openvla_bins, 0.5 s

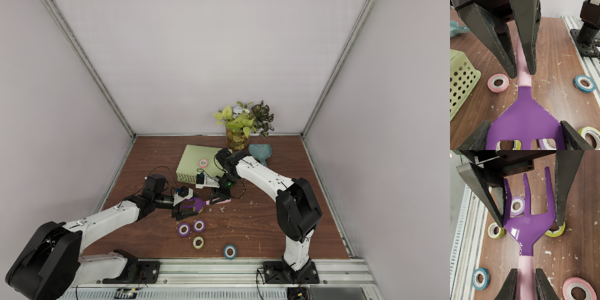R -56 212 697, -55 75 37, -8 -49 87, 19. L -128 235 704, 90 22 36, 9 73 -68, 73. Camera 796, -1 -65 -76

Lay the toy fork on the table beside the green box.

127 127 128 127 127 128 120 128 128 128 129 128 128 84
